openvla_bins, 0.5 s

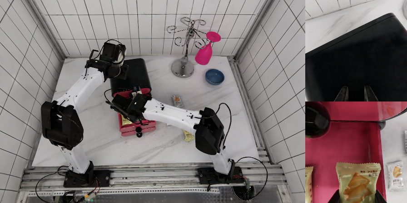R -47 43 841, 8 -2 100, 98 -19 -8, 39. L -149 -152 879, 17 -13 98, 96 25 -13, 22. Camera 884, 1 -50 -86

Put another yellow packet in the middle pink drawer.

135 142 148 122 129 127 103 128 128 128 128 128 128 60
